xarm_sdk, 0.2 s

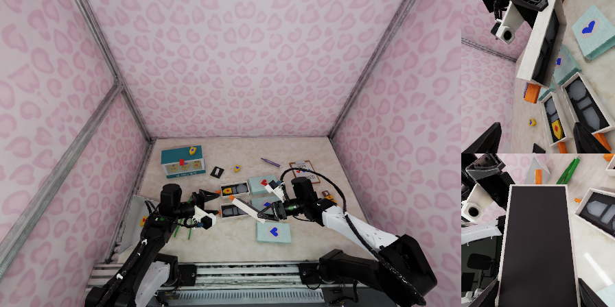R 182 -57 162, -8 94 -34, 45 -27 -85, 69. L 217 124 182, 32 -89 -32, -56 9 -82, 71. Camera -112 66 893, 64 0 -77, -1 -100 0
right.set_servo_cartesian([182.0, -57.4, 161.6, -111.9, -23.8, 13.9])
right.set_gripper_position(635)
left.set_servo_cartesian([217.2, 123.6, 181.9, -110.9, -28.0, -150.1])
left.set_gripper_position(656)

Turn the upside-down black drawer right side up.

right.set_servo_cartesian([177.0, -36.1, 198.9, -99.5, -14.1, 8.9])
right.set_gripper_position(257)
left.set_servo_cartesian([210.3, 121.3, 202.2, -102.0, -17.1, -158.1])
left.set_gripper_position(745)
